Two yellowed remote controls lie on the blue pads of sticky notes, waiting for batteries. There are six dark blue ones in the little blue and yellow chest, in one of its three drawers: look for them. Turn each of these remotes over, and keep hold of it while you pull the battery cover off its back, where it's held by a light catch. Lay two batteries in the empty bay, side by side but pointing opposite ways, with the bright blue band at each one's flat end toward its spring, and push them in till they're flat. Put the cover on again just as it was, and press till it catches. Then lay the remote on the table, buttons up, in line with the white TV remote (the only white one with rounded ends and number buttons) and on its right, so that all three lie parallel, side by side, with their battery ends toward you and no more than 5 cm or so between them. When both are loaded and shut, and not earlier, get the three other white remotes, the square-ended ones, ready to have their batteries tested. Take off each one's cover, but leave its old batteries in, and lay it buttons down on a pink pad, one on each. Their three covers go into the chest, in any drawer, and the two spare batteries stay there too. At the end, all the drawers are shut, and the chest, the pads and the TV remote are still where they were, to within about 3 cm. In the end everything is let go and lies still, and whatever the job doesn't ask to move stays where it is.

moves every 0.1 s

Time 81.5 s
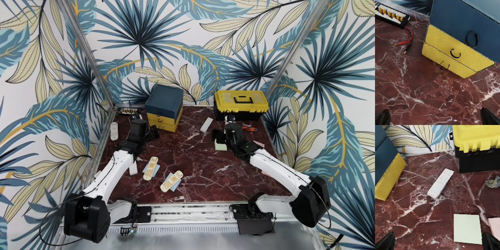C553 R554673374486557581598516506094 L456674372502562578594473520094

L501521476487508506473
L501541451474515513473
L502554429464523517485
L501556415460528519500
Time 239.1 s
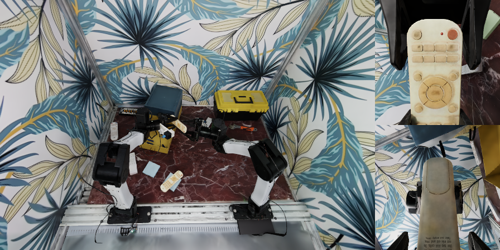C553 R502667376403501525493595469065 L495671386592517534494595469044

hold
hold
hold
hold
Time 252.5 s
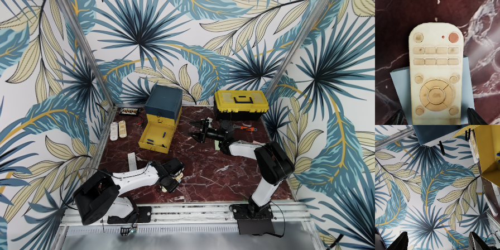C553 R511667374403501525493595468066 L488720318514598514572500430057

L500500501501501500460
L500500501501501500460
L500500500500501500460
L500500501500501500460
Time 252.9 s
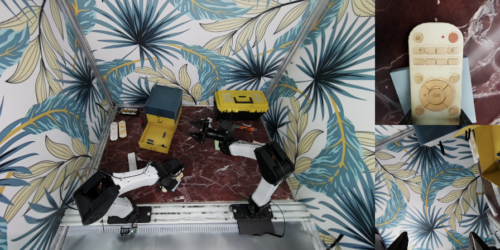C553 R511667374403501525493595468066 L488720318514598514572500430043

L500500500500500500460
R504508495492498494500 L498492498500501501490
R508515489483496488500 L496483497499501502490
R517510481477494484500 L499470497499503500490
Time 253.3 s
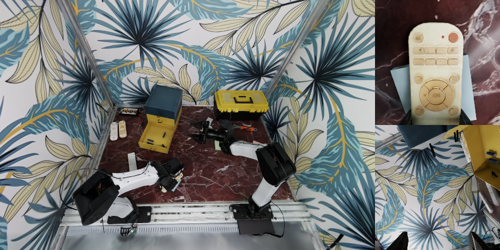C553 R512671372403509523499592460066 L488719317513598513571500430043

R523499474476493484500 L504458498500506498490
R527488471477493487500 L524439514509517484490
R529486469476493488500 L540427526516528473490
R530489467474493490500 L547419536525534467490
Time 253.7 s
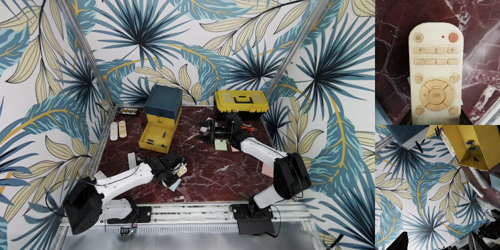C553 R521665367404524517511582444066 L493703322528594520561499420043

R531489465472494491500 L550416543532536464490
R532487462471494493500 L550416545539536465490
R533482460470495495500 L549413546544535466490
R532479464470496498500 L548415547547532468490
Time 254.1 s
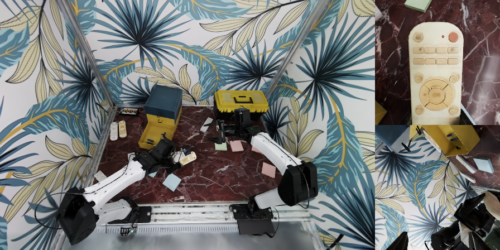C553 R532659362406534509516567427066 L503686336559573533537512408043

R531478467470497501500 L546417547548530469490
R515482474476496502500 L542424545546527470490
R499486480481495503500 L537433542543524472490
R487497488488495503500 L530448536534521475490
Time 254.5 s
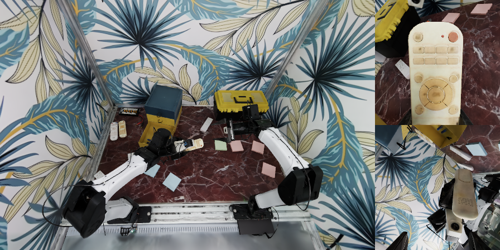C553 R538653358406534505516554417066 L513673351580545540523539411043

R482506494492497502500 L526460529527519477490
R486507494493497502500 L518478522517514484490
R491507493493498501500 L511490517509509490490
R495504494494498501500 L507487508507506493490
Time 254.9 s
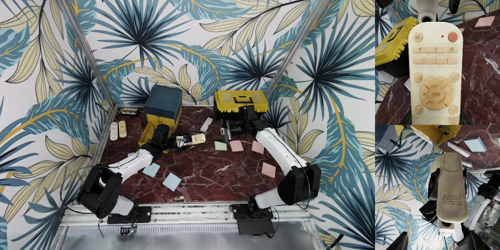C553 R535654358406533502517552416066 L516674359587533536520545413043

R496504494494498500500 L505482504507505494490
R496504494495498500500 L505478501507505494490
R496504494494498500500 L504479501507504494490
R496504494494498500500 L503480501506504495490
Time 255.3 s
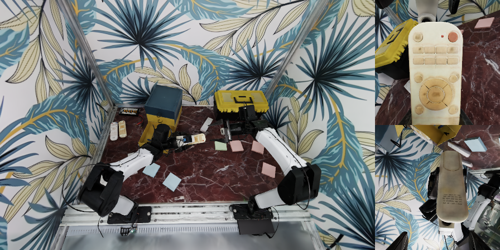C553 R535654358406533502517552416066 L517673359588531535519546413043

R496504493494498500500 L503481502506503495490
R497504494495498500500 L503484501505503496490
R498502495496499501500 L503486501504502497490
R499501497497499501500 L502490501502501498490
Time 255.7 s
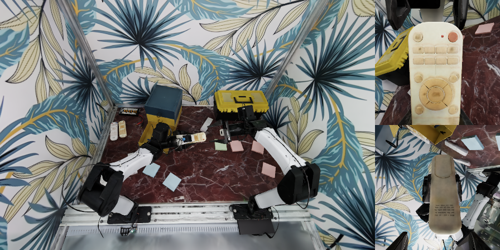C553 R534655357406534500518549415066 L518670360590526534518549415043

R499500498 L500495501
hold
hold
hold
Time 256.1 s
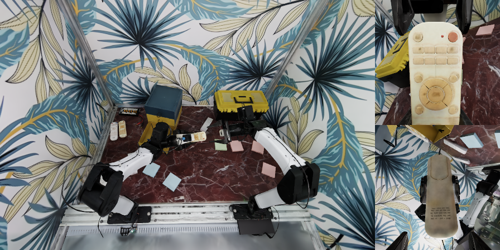C553 R534655356406533499518548414066 L518669360590526534518549415044

hold
R492501504503501502500
R483502509505502505500
R477505507505502504500
